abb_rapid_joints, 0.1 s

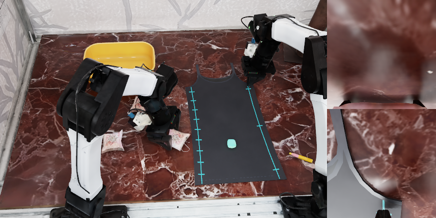R joints 10 133 108 -64 -8 10, 443 -206 25, 0 14 -99, 0 -99 -14, 1. L joints -33 106 62 -42 22 -101, 240 74 15, -15 -34 -93, 92 -40 -1, 64. Camera -315 130 883, 61 -3 -79, -5 -100 0
T_ROB_R: MoveAbsJ [10.2,132.9,108.3,-64.3,-7.6,10.0], vmax, fine, tool0;
T_ROB_R: g_MoveTo 1.0;
T_ROB_L: MoveAbsJ [-32.7,106.2,62.3,-42.2,21.7,-100.8], vmax, fine, tool0;
T_ROB_L: g_MoveTo 63.6;

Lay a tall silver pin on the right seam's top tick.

T_ROB_R: MoveAbsJ [10.2,134.0,108.3,-64.3,-7.5,10.1], vmax, fine, tool0;
T_ROB_R: g_MoveTo 0.0;
T_ROB_L: g_MoveTo 42.0;
